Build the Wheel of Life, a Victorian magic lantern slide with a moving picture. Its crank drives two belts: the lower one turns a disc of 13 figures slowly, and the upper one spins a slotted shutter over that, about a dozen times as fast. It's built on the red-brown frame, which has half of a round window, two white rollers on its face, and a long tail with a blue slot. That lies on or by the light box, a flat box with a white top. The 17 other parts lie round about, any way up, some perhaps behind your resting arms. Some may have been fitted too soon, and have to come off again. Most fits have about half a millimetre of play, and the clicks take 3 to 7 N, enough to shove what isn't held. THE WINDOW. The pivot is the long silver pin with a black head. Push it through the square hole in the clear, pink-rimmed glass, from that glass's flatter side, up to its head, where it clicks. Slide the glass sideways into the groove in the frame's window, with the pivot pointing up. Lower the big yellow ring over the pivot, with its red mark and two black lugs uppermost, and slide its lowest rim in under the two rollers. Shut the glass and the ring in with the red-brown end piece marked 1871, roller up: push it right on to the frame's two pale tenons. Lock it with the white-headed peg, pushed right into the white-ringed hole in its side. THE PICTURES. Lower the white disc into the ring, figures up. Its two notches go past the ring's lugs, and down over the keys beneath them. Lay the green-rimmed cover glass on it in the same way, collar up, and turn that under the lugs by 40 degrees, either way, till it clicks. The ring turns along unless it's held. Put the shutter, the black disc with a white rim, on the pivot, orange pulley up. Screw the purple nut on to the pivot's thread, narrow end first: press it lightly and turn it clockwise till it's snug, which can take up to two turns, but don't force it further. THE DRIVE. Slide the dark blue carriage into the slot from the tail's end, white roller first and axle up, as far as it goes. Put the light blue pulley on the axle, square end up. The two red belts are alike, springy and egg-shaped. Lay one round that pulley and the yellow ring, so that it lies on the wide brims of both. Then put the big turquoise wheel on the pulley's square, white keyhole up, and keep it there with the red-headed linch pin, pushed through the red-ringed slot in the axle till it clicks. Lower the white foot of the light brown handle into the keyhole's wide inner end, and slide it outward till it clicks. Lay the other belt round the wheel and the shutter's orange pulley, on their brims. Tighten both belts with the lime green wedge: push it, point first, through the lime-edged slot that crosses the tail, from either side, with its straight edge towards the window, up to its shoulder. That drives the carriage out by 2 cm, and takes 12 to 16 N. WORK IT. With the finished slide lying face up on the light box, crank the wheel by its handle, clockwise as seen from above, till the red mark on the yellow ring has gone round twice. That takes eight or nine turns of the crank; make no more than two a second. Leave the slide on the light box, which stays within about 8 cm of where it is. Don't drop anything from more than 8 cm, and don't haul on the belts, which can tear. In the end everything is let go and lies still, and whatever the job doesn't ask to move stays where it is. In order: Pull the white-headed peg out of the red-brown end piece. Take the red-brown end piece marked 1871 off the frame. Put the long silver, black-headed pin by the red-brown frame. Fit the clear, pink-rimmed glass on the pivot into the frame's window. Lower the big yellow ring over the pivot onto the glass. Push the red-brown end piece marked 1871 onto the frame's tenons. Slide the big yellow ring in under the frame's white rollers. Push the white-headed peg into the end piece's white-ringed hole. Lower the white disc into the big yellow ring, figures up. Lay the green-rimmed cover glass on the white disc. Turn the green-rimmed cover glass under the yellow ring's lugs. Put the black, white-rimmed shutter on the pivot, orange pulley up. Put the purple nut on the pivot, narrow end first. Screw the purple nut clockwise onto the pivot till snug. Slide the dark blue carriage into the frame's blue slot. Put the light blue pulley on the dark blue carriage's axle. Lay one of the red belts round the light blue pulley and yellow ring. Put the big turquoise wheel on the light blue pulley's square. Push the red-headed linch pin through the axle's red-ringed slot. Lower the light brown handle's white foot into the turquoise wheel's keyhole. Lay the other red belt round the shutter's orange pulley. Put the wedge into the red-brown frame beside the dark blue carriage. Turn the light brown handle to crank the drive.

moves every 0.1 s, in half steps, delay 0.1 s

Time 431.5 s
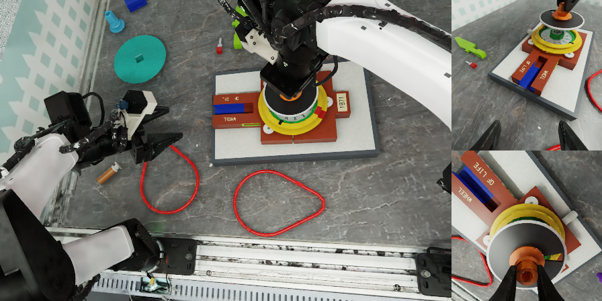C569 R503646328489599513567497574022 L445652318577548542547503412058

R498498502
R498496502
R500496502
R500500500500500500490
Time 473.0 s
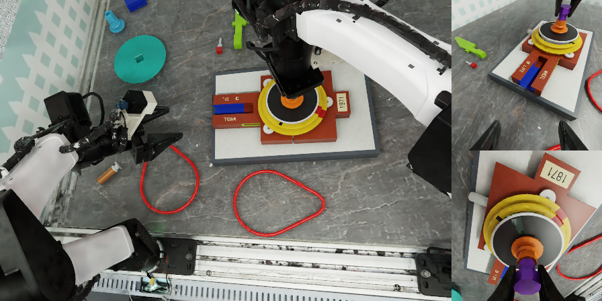C569 R505649328498600502534502406024 L445652318577548542547503412058

R500500500500500500500
hold
hold
hold
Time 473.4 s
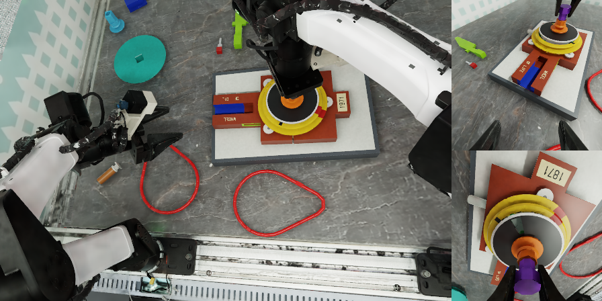C569 R505649328498600502533502406024 L445652318577548542547503412058

R500500500500498500514
R500500500500498500513
R500500500500498500508
hold
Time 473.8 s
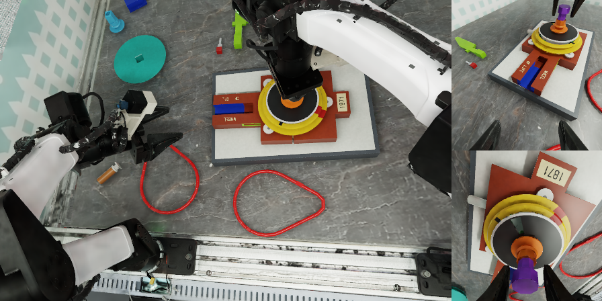C569 R505649328498600502533502406036 L445652318577548542547503412058

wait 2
R500484502504498506500
R498468502511498509500
R498452502515500513500
R494440504521500519500
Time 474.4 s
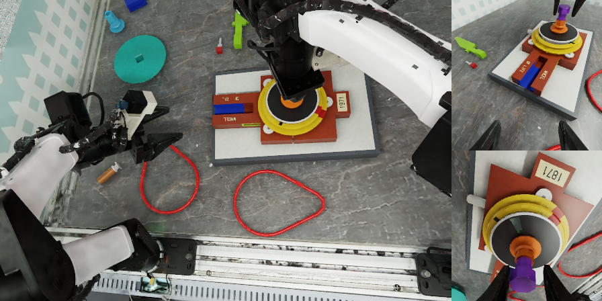C569 R505647327496600503534504406036 L445652318577548542547503412058

R494454506517500515500
R493474509511500509500
R491494511506500506500
R493504511
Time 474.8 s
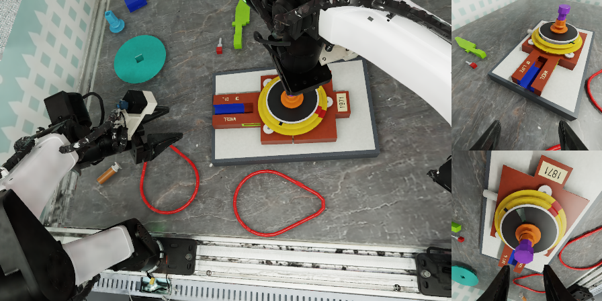C569 R505640327491599509533512406036 L445652318577548542547503412058

R493504509
R495504508
R496504506
R496504504
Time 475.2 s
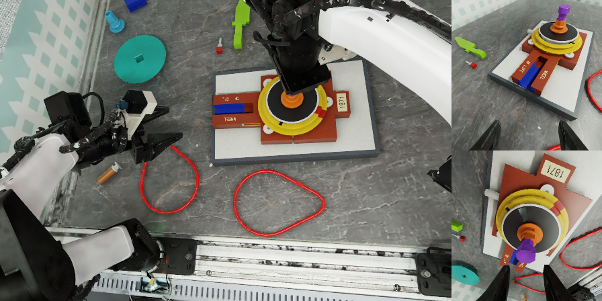C569 R505640328490599510533513407036 L445652318577548542547503412058

R498504502
hold
hold
hold
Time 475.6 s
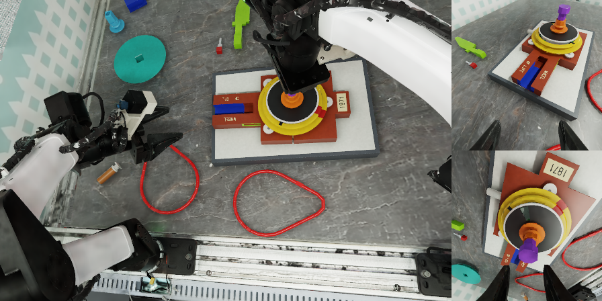C569 R505640328490599511533514407036 L445652318577548542547503412058

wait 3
R504500498500484500500 L484510503488488505500
R506498498500466502500 L468520506479478509500
R510494497500452504500 L459522517471466518494
R514484501503446508500 L452518527469460522494
R518478503505444510506 L447510552472454526492
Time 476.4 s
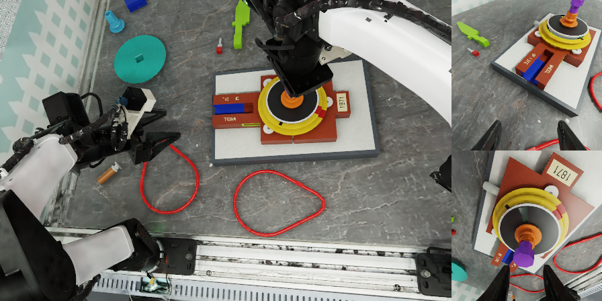C569 R506643327488599506550511414036 L441655318570556544557494418053

R516472501507440512506 L441504574476450530495
R512468501511442513506 L440502592482450527493
R510470501511444513500 L437504601484450525500
R508474501511454513500 L444506590487456521500
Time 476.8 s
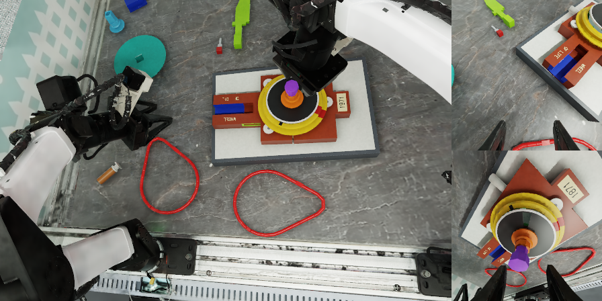C569 R508642327484599502571513430045 L435656328553569549573492432044

R506476504511458513500 L446502592493460519500
R506478504511458513500 L447496598499460518500
R506476504511460513500 L449494598501462516500
R506476504513460515500 L451492602503462516492
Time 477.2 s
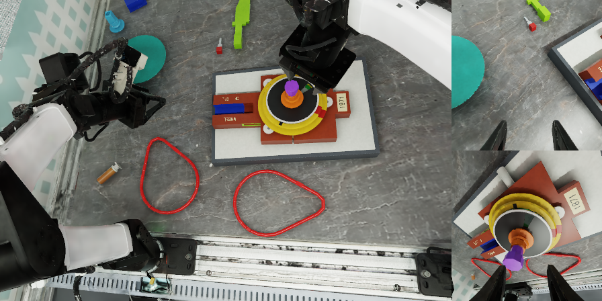C569 R510643327480598500583517446045 L430658340540576551584492446044

R508478503513460515500 L449490606505462516492
R506476504513464515500 L453490601507464514495
R504476506513464515506 L453490603509462513500
R504478506513464515506 L453490603509462511500
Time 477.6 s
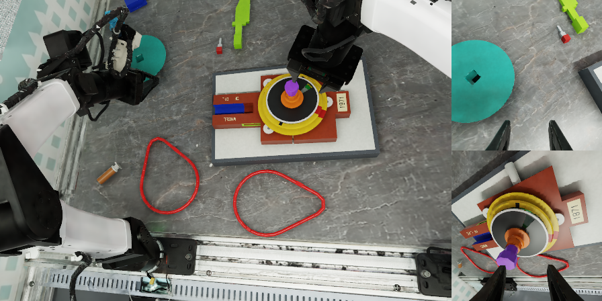C569 R512643327476597499590522462048 L425659352529579555591495459036

R504480504513466515500 L455488603511462511500
R506480504515464515500 L455486609511464511494
R506480504517464517500 L457486609513464511494
R504478506517466517500 L459486607513468509500
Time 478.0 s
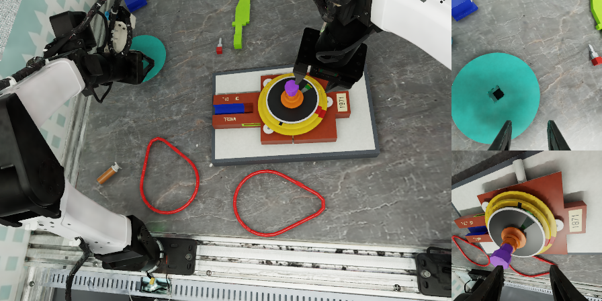C569 R514644327473596497594526478050 L420661365519580558596497473031

R504478506517466517505 L461486607515470509500
R503478508517464517505 L461486607515470509500
R502480506517466517500 L463484607515472509500
R502480506517466517500 L465484607515472507500
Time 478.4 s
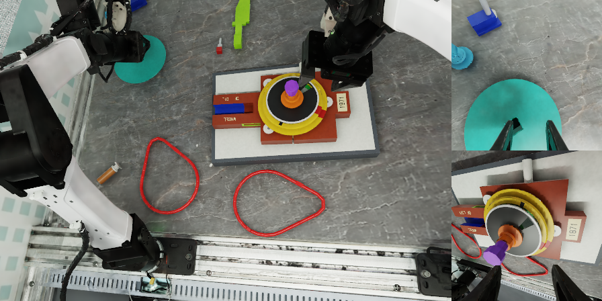C569 R516645327469595497595531494055 L417662379510579560599498485031

R502480504517466519500 L465484609515472507500
R502480506519466519500 L465486605515472507500
R502480506519466519500 L467488602515472507500
R502480506519466519500 L467490600513474507500
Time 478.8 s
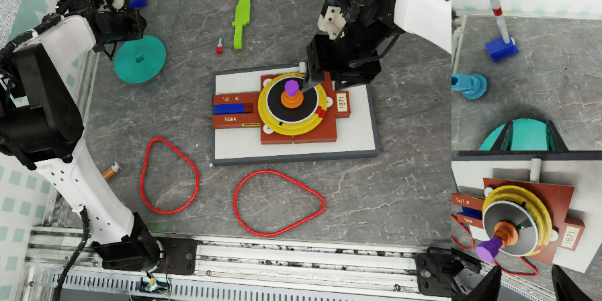C569 R518646327465594496593535510055 L413661394503576565600499496031

R500480506521466519500 L467490600513474507500
R502482506521464519506 L467492598512472505500
R504482506523462520506 L466494595510472505500
R502480506521466519500 L471494578508474505500
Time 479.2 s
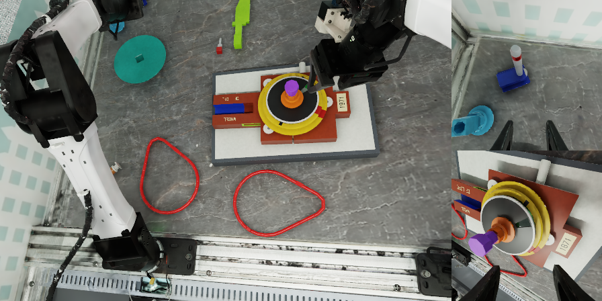C569 R519647327461592495588539527061 L409661409496573568600500506031

R502480506523464520500 L479496548506480506500
R502482506528460522500 L485496521502486506500
R504484506530456524505 L489496511502490506500
R506484506532454524505 L489492513504492506500
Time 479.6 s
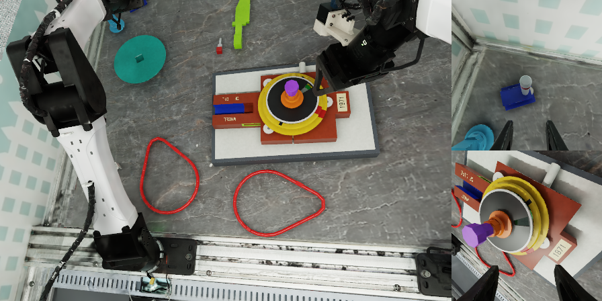C569 R522649327456590495579541545063 L408662413493573568599499511031

R505484508534454524505 L489490515507494508500
R503484508536454526500 L491490515507494508500
R503486508536454526500 L493490515506496506500
R503486508538454525500 L495492514506496504500
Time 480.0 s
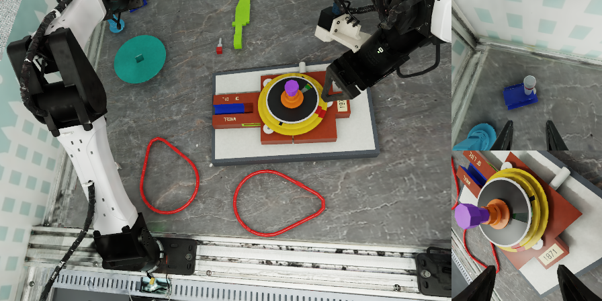C569 R525651327451587496565540565068 L407662414490573568599501513031

R503486508540454525500 L497492512506498504500
R505486508540454525500 L497492508
R505488508540458525500 L498494504
R505490508538460523500 L500496502
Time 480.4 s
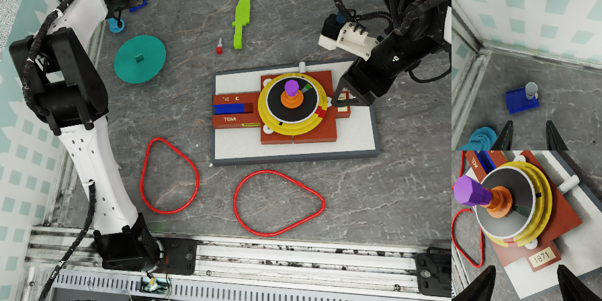C569 R528654327445583497547534582068 L407661415488571569599502514031

R504494506538462523500
R505494508538462522500
R506496506538464522500
R506496506538466522500
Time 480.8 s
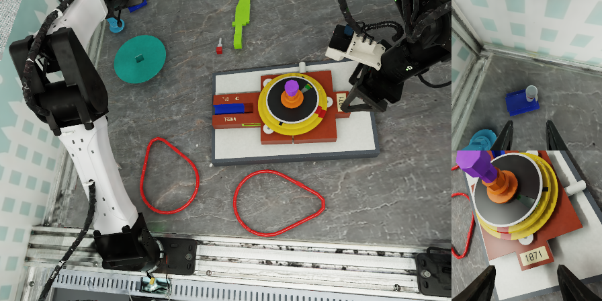C569 R531657326440580499530524592068 L407661415488570570599502514031

R504498504536468522500
R502494506533470520500
R500490506529474520500
R496484506523482516500
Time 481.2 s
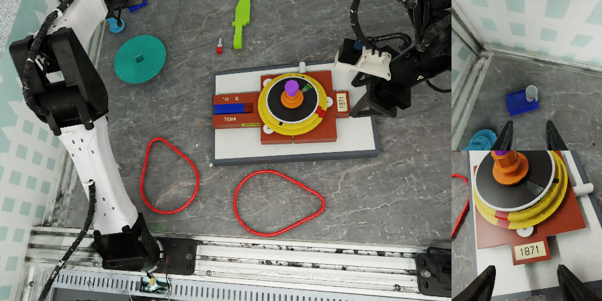C569 R533661326436577500515512598068 L407661415488570570599502514031

R496488502519484517500
R496490502517484515500
R498494502519484517500
R500496502519484517500
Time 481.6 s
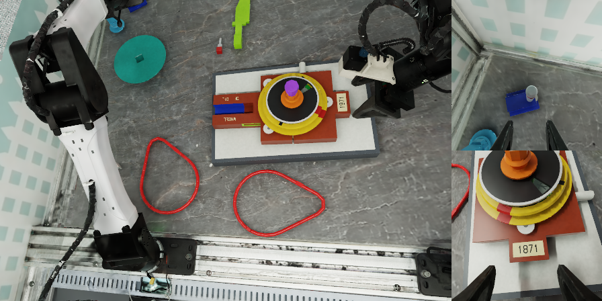C569 R534662326434575502508504600068 L407661415488570570599502514031

R498496500513488515500
R494490502509492511500
R490486503505496512500
R492488501501498510500
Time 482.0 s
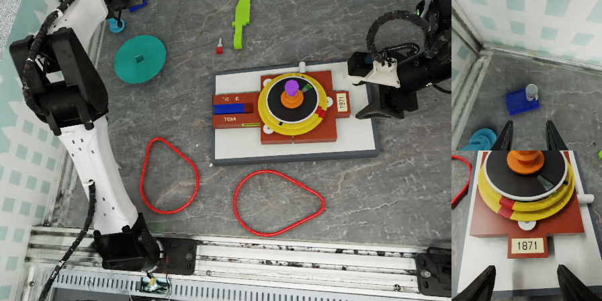C569 R535663327432574503503498600068 L407661415488571570599502514031

R492488499499498510500
R492488499499498510500
R494490498499500508500
R496492500
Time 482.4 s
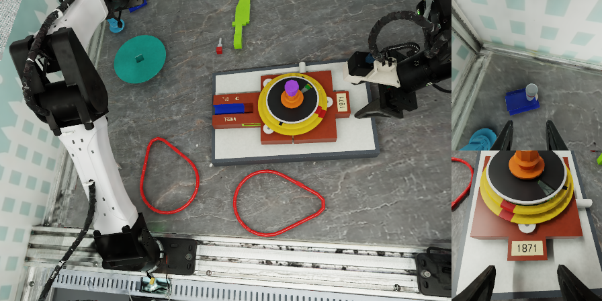C569 R534662326430571503502498600068 L407661415488571570599502514031

R498496500
hold
hold
hold
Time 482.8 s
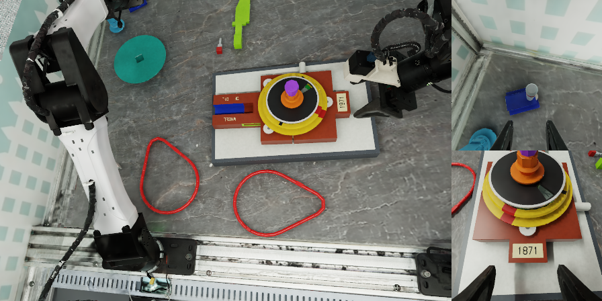C569 R534661326429570502502498600068 L407661415488571570599502514031

hold
L499512516
L498524528
L496530536
L496540534
L498548524494500498500
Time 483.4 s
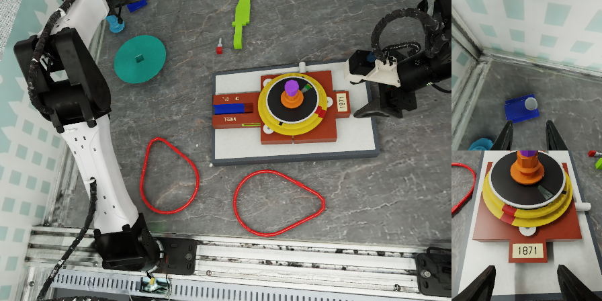C569 R534661326429570502502498600068 L406662419488569571599502514031

L497544520494500498500
L497536518
L497532516
L497532516
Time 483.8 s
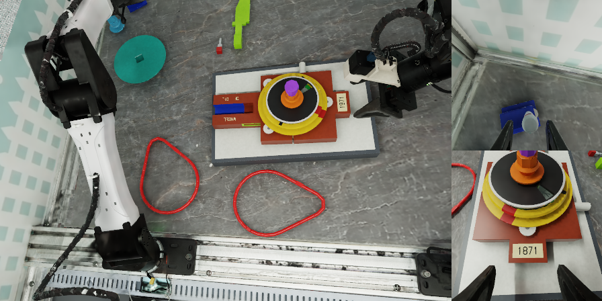C569 R534661326429570502502499600068 L406665422488570571599502514031

L497534516
L497536514
L497534508
L498528506
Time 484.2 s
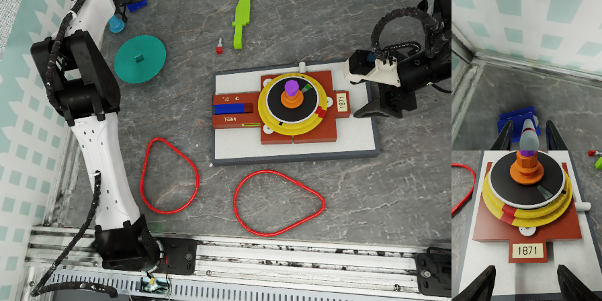C569 R534661326429570502502499600068 L406667424488570571599502514031

L498524504
L498520504
L498522504
L496522504
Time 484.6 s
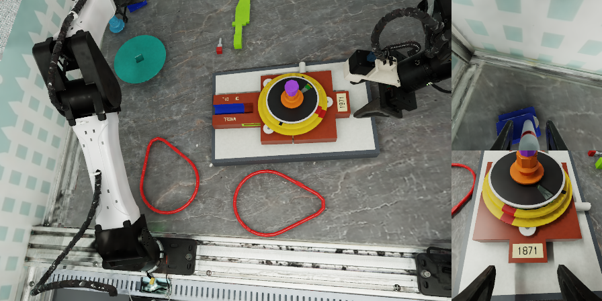C569 R534661326429570502502499600068 L406667424488570571599502514031

L498520502
L498516498
L498506498
hold
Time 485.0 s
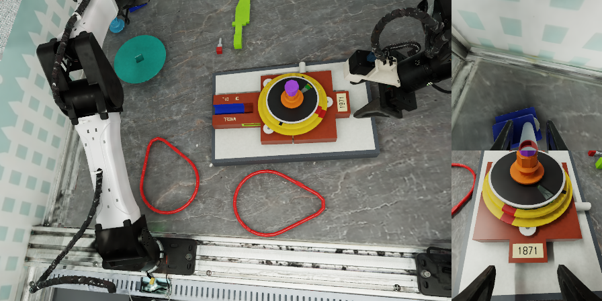C569 R534661326429570502502499600068 L406670424489571569599502514031

L498496502
L498496502
L498498500
hold
hold
